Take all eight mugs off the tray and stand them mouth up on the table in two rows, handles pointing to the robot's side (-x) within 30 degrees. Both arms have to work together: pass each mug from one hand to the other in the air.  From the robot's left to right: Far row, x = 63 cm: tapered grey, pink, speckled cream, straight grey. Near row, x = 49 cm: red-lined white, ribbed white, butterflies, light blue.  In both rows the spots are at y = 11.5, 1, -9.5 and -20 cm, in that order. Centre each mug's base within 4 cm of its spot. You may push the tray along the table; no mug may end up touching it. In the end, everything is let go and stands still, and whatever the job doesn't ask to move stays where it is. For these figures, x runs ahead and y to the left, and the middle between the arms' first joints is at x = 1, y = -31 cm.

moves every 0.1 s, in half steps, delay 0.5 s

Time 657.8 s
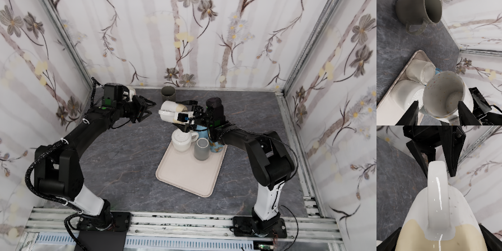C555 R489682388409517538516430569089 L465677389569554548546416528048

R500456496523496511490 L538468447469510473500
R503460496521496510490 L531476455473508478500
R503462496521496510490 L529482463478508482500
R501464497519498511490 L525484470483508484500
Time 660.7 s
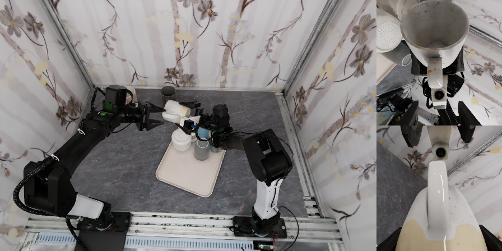C555 R490680386407502536520421558089 L479665369587542526522420555048

R491486496506502504490 L496514502496496504481
R494486496506500504490 L496512502496496504468
R494486496506500504490 L497510504497496504477
R493490495505500502490 L497506504499496503485
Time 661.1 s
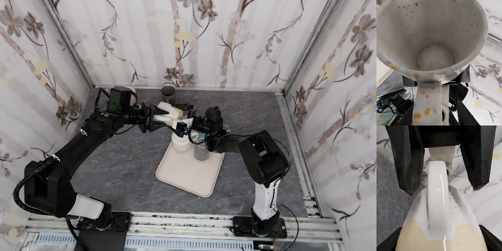C555 R483677381406499534522422559089 L481666368586545526525421556043

R493490495505498502490 L497506504499496503485
R493490495505498502490 L497506504499498503485
R493490495505498502490 L497506504
R495490494505498502490 L497506504
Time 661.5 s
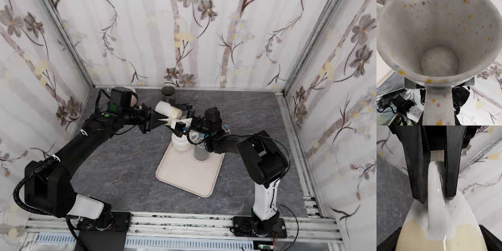C555 R482677381406498535524422558089 L481667367585546525525422557015

R495520494496498497514 L504480503510502497490
R494548492487498491505 L508454503521506494490
R515548486485496492505 L492454506521512494490
R540556487479496490500 L476452510522516491490
R572582495454504485500 L446454522526518494490
R590594506434510484500 L423452539529516495490
R580596543407526484500 L412468573547510514490
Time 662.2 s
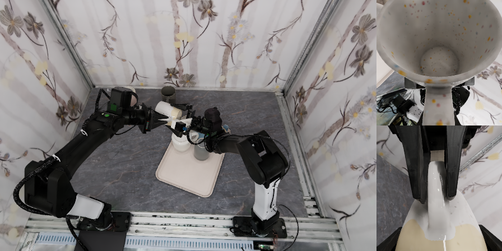C555 R481675380406496534524422557092 L481668368584547526526422557015

R562606574385536486500 L409488599563508531490
R547614584375542487500 L433506616576508549490
R547616584373546488500 L449516631587506562490
R556632571370550487500 L466518629586510569490
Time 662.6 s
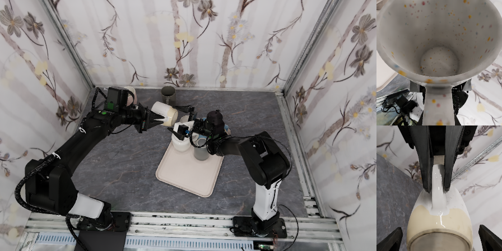C555 R488678379406499535524425561092 L473669371583549526527423558015

R563646558368552486500 L472510632588512572490
R573646542369554485500 L475500633587514575490
R578636530372556486500 L470494636586512578490
R586632515377560486485 L464490637582510579490
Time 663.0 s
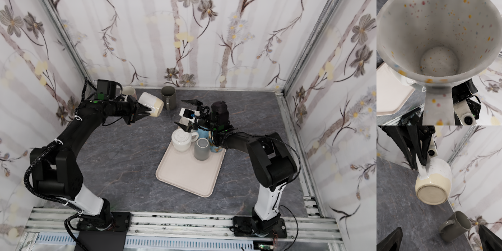C555 R492678389411511544533447579092 L461676384573558535540421546015

R589632503377562486485 L458484640579508581490
R595630488381566486476 L458480635573508584490
R597622480385568484484 L457474633572508585490
R602616467389570484476 L463472626565508581490
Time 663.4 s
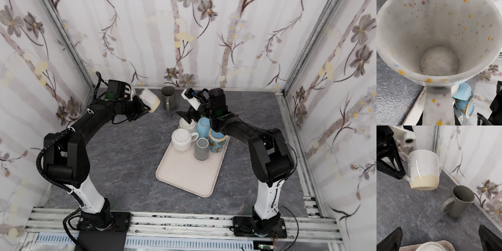C555 R498683403423536553553489584092 L456691399549572549573435523015

R606608458391570483483 L467472622560506575490
R610604443393572482491 L480474611551504557490
R616602433396574480500 L491474603545504540490
R619598416397578478500 L499472592540502518490
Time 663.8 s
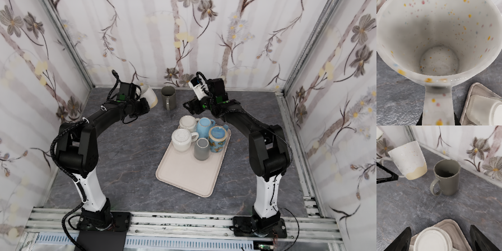C555 R505687408436555554572517568067 L451702410525576559592463509015

R621592406401578476500 L503468586536502504490
R622584396402580473500 L503460577535500498490
R623576389404580470500 L502454571534500496490
R624566382408580468500 L503458559530500496490
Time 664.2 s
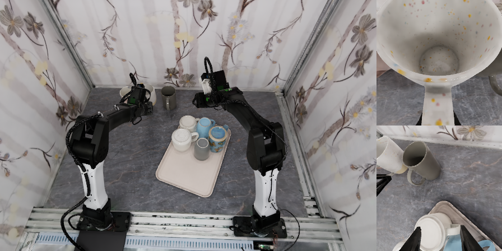C555 R516690410455576547589535529047 L447714421501574567600499500015

R624558373411580464500 L501466551526500498490
R615550377418572465500 L497486526513500498490
R607540384425564466500 L493506504499500498490
R585536406440546474500 L494504501
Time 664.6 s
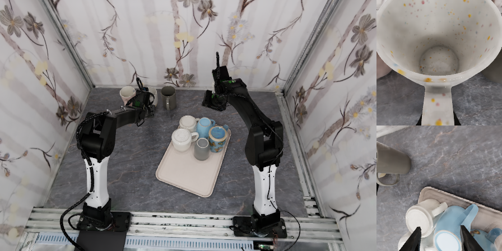C555 R526693406471588536593535491047 L448722424499574567600503498015

R567532424452532479500 L494504501
R552534434459520485500 L494504501
R543536438462514486500 L494504501
R541538439462510488500 L494504501
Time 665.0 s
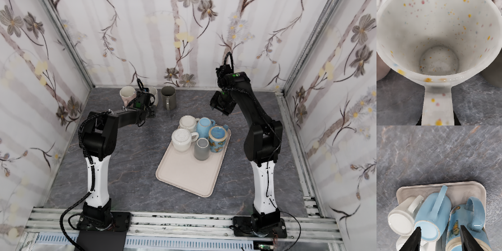C555 R539694399490598519584518449047 L448723426500572569600502498015

R539538440462508488500 L494504501
R539538440462506488500 L494504501
R537538441462506488500 L494504501
R535532444465506488500 L494504501
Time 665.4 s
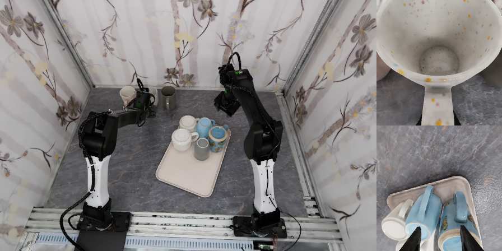C555 R543693397494599515579514440047 L448723426500572569600502498015

R526518449473504491500 L496504500
R513504455479502495500 L496504500
R508498462485500496500 L496504500
R504498469487500497500 L496504500
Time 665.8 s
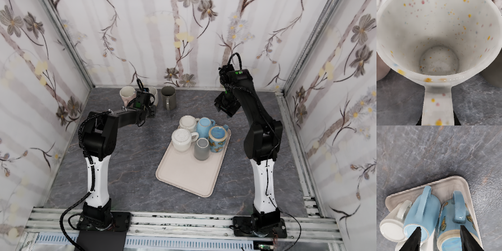C555 R544695396496599513578511439047 L448723426500572569600502498015

R503496479492500497500 L496504500
R502496486 L497502499
R499496494 L497502499
R498496496
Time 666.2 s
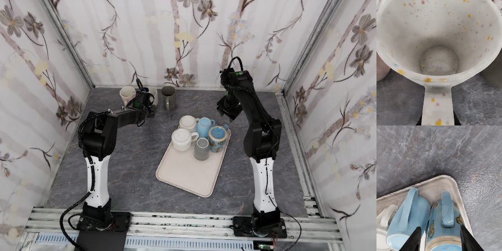C555 R547698393499600504577503436047 L448723426501572569600501498015

R497496499
hold
hold
hold
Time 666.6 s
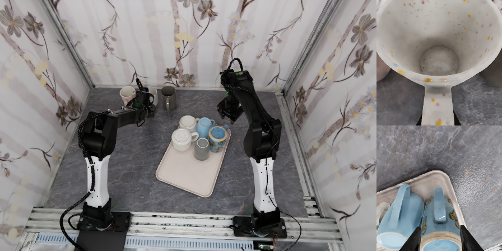C555 R548698390501600499577499436047 L448723426501572569600501498015

hold
R501496502
R499496503
R499496503
R499496503
R499496503
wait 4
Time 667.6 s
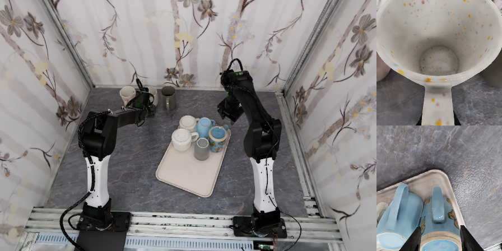C555 R548699389501600498576498436047 L448723426501572569600501498015

R497506517508498503500 L511494504504504498490
R494512532516496505500 L523486506504508496490
R491530531518496504500 L521486507504506496526
R489544528517494503500 L521486507504506496526
R491554518510494502500 L521486507506506495521
R494558514507496501500 L521484507506506495500
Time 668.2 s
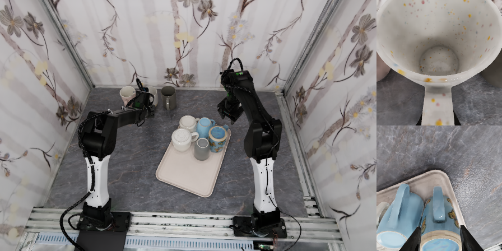C555 R548698390501600499576499436047 L448723426501572569600501498015

R496552509505496502500 L521480501506506495500
R496544504503494501500 L520478495504506496500
R496528504 L519472484504506496500
R496520504503494501500 L519466475503506496500
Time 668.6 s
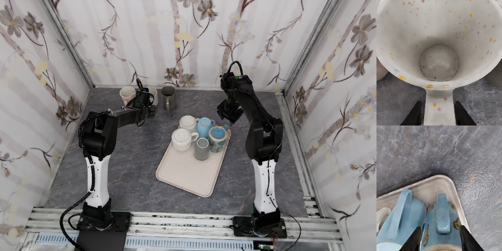C555 R548705391500600504576502436047 L448724426501573568600501498040

R496512500500494500482 L520454463502504495500
R496506497500496500482 L521432462505504493500
R497504495497494499461 L536416455506504486500
R497504490496494500470 L546414448506504477500
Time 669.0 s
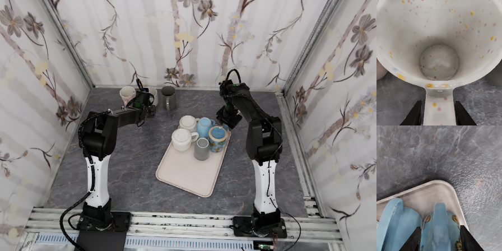C555 R548713390500600503576502435047 L448724425501573568600501498040

R496470484495494503483 L555416445501502462500
R495440476494496505482 L563420446497502450500
R498416470491496504482 L563420448495500446500
R500398469494496505490 L564424445495500445500
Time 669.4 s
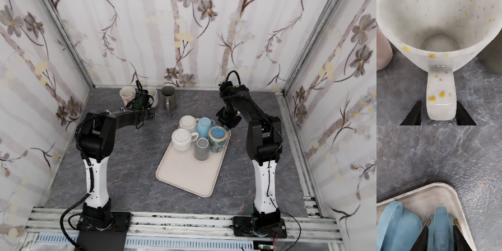C555 R548715391500600503576502436018 L448721420501575567600501497040

R502378472500490509490 L563424442492500444507
R504364471505486511490 L564424441490500445507
R476346492524464521490 L562424440488502445507
R448334513540444531490 L562424436487502446500
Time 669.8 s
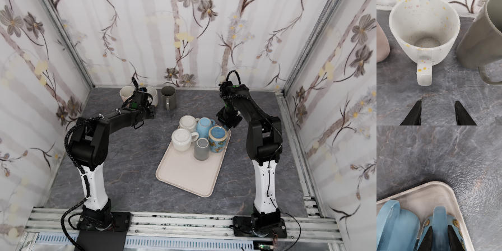C555 R549711389501600501577500436018 L453711414513573567599484498040

R418338532556426535490 L560428432485504447506
R397344545566414534490 L558428428485504447500
R393354545570410528490 L557428427483504448500
R386354546574408523490 L554428424481506449500
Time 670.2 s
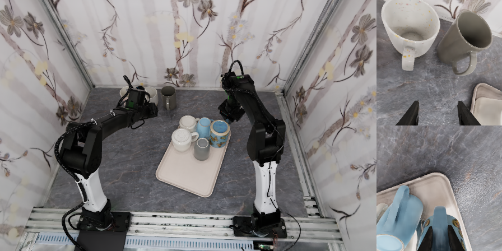C555 R549697389500600505579503439018 L459703408526572565594465501047

R389346542583410519490 L553428422479506450500
R395336539589412518490 L550428421478508451500
R399340531592412514490 L548432418476508452500
R401344525595414511490 L547432416476510452500
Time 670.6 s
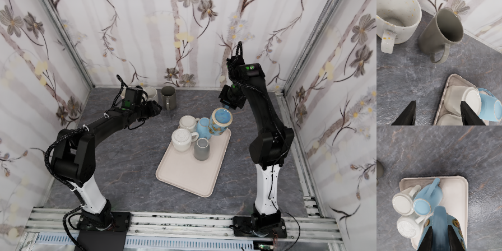C555 R540674395482594529593526473018 L465694400543568560582442506054

R403344515602416507490 L545434410475510454500
R405342507606418505490 L544432409473512455500
R409336497614420503490 L539434409471512456500
R412326490620422503490 L536436411470512459500
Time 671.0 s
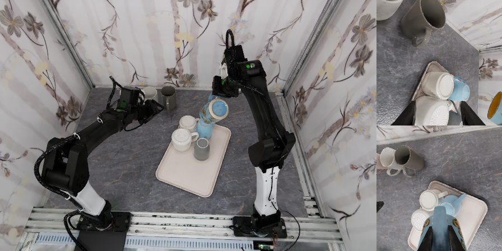C555 R528659400463581546593532520018 L470685392557562554567427513054

R419328476626426502490 L532442408469512460500
R422326465631428502490 L531442406467512461500
R428340455630432500490 L528444403468514462500
R435350450631436499490 L525442402468516462500
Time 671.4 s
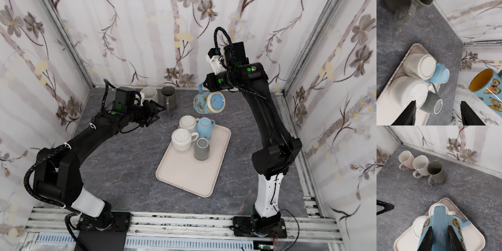C555 R519649400448566553581520555018 L474678384568556547554418520054

R443366444632440501490 L522444402466516463500
R448378437634444500490 L520446402465516466500
R453388429634448500490 L518448402466518468500
R457390423637452501490 L516450402467518470500
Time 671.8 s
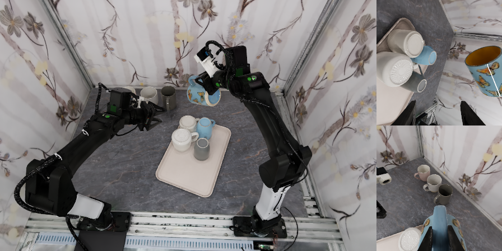C555 R509638395430544556556484582018 L477669373579549538539413532054

R461398414638454502490 L513456406469518473500
R468404409639458504490 L511460410470518475500
R477416400640460506490 L510466421474516479500
R483424394639464509490 L507472429478516482500
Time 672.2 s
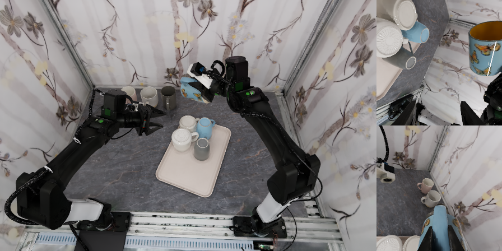C555 R504638388418527551533449580018 L479662362587541528527414543054

R490432386639466509490 L505476439484514486500
R494434382638468511490 L503478443487512487500
R500440375638470511490 L503484452493510490500
R507446371637472514490 L504486460494510492500
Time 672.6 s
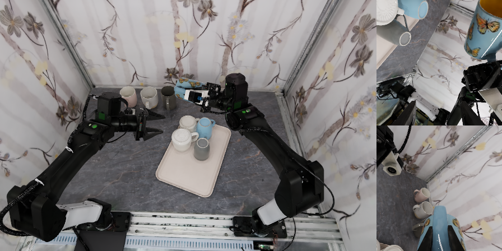C555 R500641379411514544518423562018 L480657354591535521521417552054

R513454366632476514490 L504490469496510493500
R519464363629478516490 L505492470497510495500
R522470370618480517490 L504492473497508495500
R522474379607482518490 L504492473497508495500
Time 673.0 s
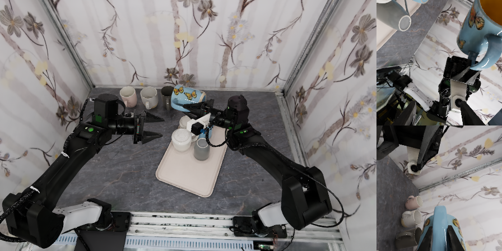C555 R499650366405502532509405530018 L480654349593532516518420557054

R520476405583486514490 L504494476500508496500
R516480425564490512490 L503494483500506496500
R511462450553494512490 L503496492
R506452468547496512490
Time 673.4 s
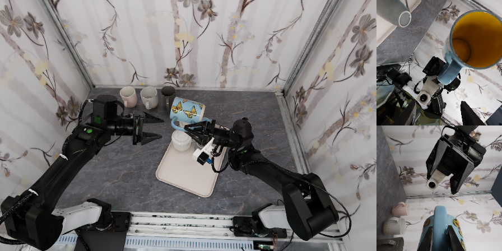C555 R501659347402492517506401490018 L480654347594531515517421558054

R503442479545496513490
R502444481541496515490
R502446481540496513490
R502448481538496512490
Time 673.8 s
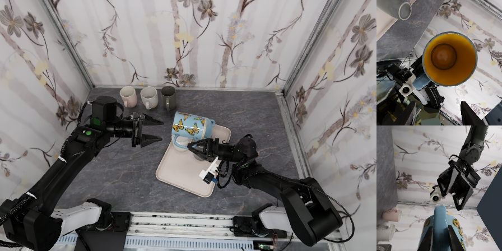C555 R503666337401490511507403476018 L480653344595529512517421559054

R501454484535498512490
R501458488528498511490
R503462492523500511490
R503468496517500507490
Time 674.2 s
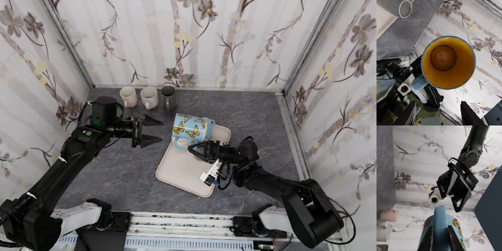C555 R503664336401489510508405471018 L480653344595529511517421559054

R502476499512500505490
R501484502506500504490
R501494502
hold
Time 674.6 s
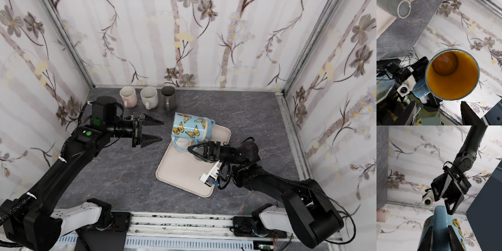C555 R503662334401486507511408463018 L480653344595529511517420558054

R500504504
R500506504
R500506504
R495502503496504500490 L506508504500496504500
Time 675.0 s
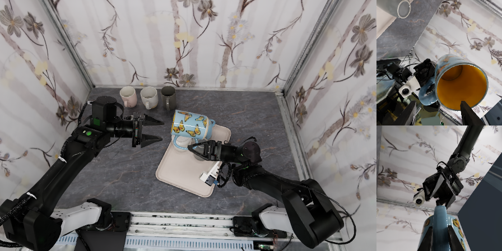C555 R503658334402482505514411456018 L480653344595529511517420558054

R488500504495506503490 L510514506500492509500
R480500501494508505490 L519518502500492513500
R475498499494508505490 L522522500500492513500
R474498497494508505490 L524518495499494512500
R478500496496506504490 L522514495498494510500
R483502497496506502490 L518510496499496507482
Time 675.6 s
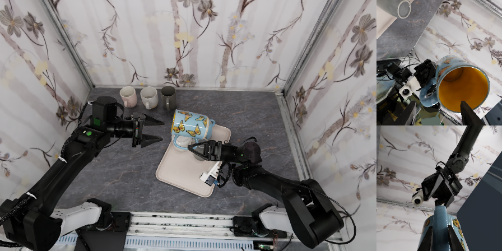C555 R503658333402482505514411456018 L481653344595530512518420558054

R487502500 L512506496500496504482
R493504504498506501490 L504504500499498503472
R496504506 L501502502501498502481
R499504507 L499500503501498502473
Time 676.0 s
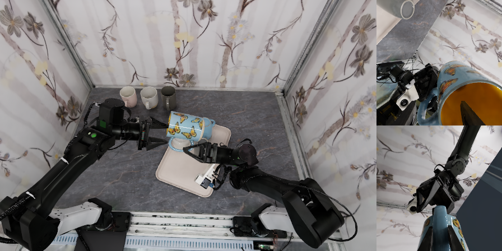C555 R499657330402479504517411458018 L486655342593535512522421557054

R499504507 L499500503501498502482
R501502506 L501500502501498502492
R501502506 L502498504503498501493
R499502507 L502498504503498501493
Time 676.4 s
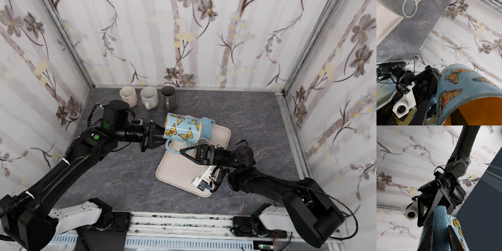C555 R497657329402479504518411458018 L488656341592536512523422558023

R499502507 L502498504
R501500506 L502498504
R496532506482500491529 L506468499514504493493
R493562504467496483529 L510436493526510485493
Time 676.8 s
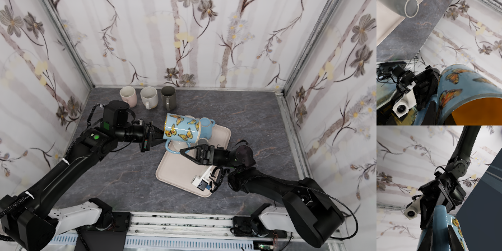C555 R497657329402479504517411458018 L487656341592537512523422559008

R512566501458490483524 L492436488526514485493
R532574497447486484500 L472434485525516487493
R559580502427484483500 L452446511521508496493
R576586504410482485500 L437458536516496505493
R581586515385484489500 L442478585514480524493
R581592522366486491500 L448506624509466540493
R572598533352490494500 L450532641505462554493
